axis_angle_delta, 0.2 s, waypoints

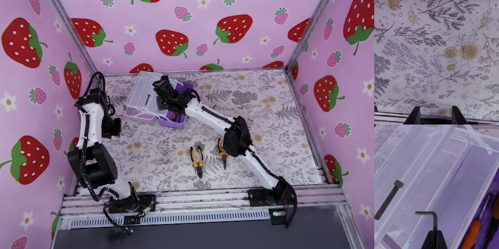R 449 156 141, 63 33 -70, 28 -94 -20, 3. L 263 371 148, -3 1 -100, 10 -99 -2, 32. Camera -166 48 971, 50 0 -87, -4 -100 -3

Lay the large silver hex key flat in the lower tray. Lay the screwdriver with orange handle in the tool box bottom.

right position: 0.1 1.4 -2.2; rotation: -0.19 0.34 0.92 2.3; gripper: 0.0
left position: 0.0 -0.5 0.1; rotation: -0.78 -0.39 -0.50 1.3; gripper: 3.2
